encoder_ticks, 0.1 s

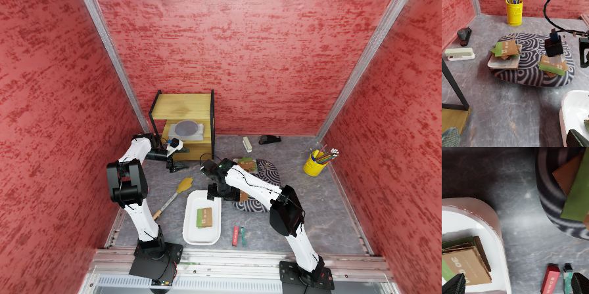R joints 57 127 116 -80 -1 54, 229 54 102, -3 -1 -100, 5 -100 1, 86. L joints 17 108 86 -76 69 99, 362 249 205, 22 -91 -36, -97 -23 -1, 87. Camera -118 13 883, 64 10 -76, 14 -99 -1
2691,3493,3366,1142,2035,2666,86,2246,3278,3031,1182,2833,3177,87

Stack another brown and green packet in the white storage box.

2635,3445,3324,1159,2037,2629,87,2246,3278,3031,1182,2833,3177,87
